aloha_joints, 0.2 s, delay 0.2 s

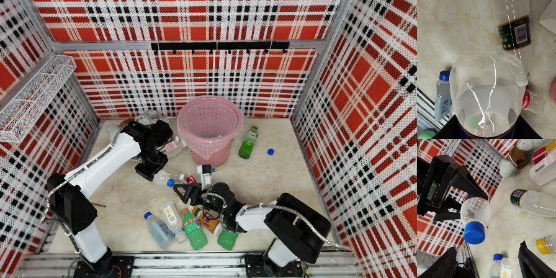R joints 50 87 23 57 -12 53, 235 30 161, 47 87 -12, 45 -36 -82, 71. L joints -33 103 99 -86 -4 -91, 286 133 176, 4 5 -100, 85 -52 0, 50. Camera -122 -72 878, 64 0 -77, -1 -100 0
[-0.580, 1.793, 1.733, -1.497, -0.062, -1.596, 0.56, 0.865, 1.518, 0.401, 0.987, -0.214, 0.927, 0.80]

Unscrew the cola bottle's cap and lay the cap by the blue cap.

[-0.569, 1.763, 1.735, -1.551, -0.083, -1.698, 0.10, 0.881, 1.555, 0.430, 1.104, -0.246, 0.958, 0.80]
